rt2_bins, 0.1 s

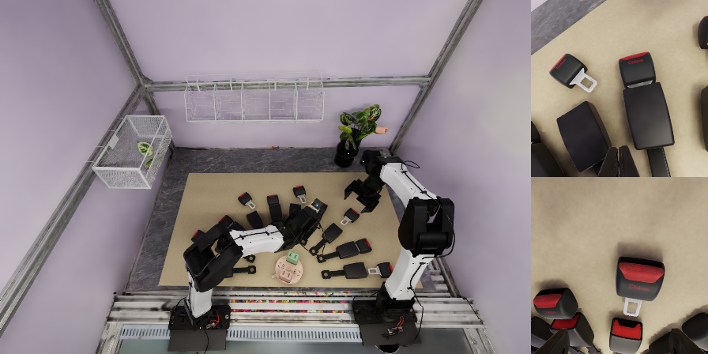R 365 -280 95, 1 19 -98, -72 -68 -14, 76. L 316 -77 85, 67 -37 -64, -63 -74 -23, 0. Camera -111 69 912, 61 0 -79, -3 -100 -2

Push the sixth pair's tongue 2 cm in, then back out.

0 139 147 129 119 119 154 46 130 135 126 131 127 129 255
